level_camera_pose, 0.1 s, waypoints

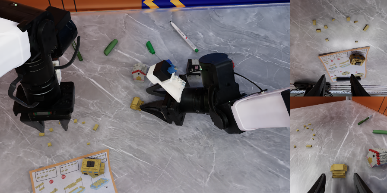R 22 661 419, -87 41 27, 31 2 95, 46. L -169 582 306, 0 99 -15, 100 1 9, 42. Camera 703, 2 84 54, 100 -2 0
R505665355413541527531502595046 L458646327500599485600501509042

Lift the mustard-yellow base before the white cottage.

R505667355414541529532502595047 L458646327500599485600501508043
